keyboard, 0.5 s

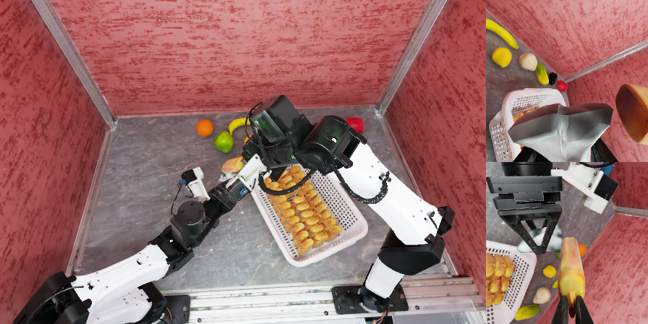R 0 543 370, -53 76 37, -63 -65 42, 5. L -39 666 383, 51 8 85, 45 -88 -18, 41. Camera 890, -1 83 56, 100 2 0

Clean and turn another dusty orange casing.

R> s1 x5 L> x11
